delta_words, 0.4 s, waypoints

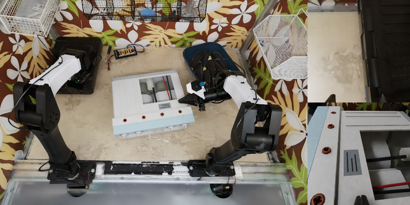R 126 653 361, -93 37 -4, -5 -3 100, 0. L -378 707 474, -58 81 10, 8 -7 99, 48. Camera 834, 1 88 48, 100 -1 0

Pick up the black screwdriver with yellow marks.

R right 4 down 17 near 7 tipnear 2 ccw 1 tipright 4 L left 56 up 9 away 124 tipaway 5 ccw 7 tipleft 6 open 8
